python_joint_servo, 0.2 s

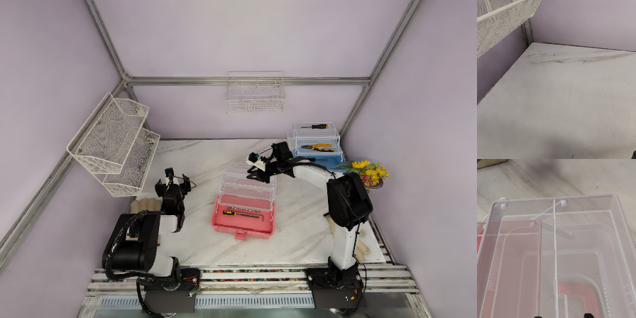R joints 23 114 81 -18 -45 -41, 399 2 132, 12 83 -55, 99 -15 -1, 27. L joints -2 86 19 52 -22 2, 376 354 130, 90 35 -25, 33 -94 -11, 92. Camera -110 63 877, 63 -1 -78, -1 -100 1
right.servo_j([0.401, 1.989, 1.406, -0.310, -0.783, -0.720])
right.gripper.move(0.027)
left.servo_j([-0.034, 1.505, 0.331, 0.901, -0.392, 0.031])
left.gripper.move(0.092)

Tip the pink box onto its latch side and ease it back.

right.servo_j([0.410, 2.004, 1.367, -0.261, -0.762, -0.707])
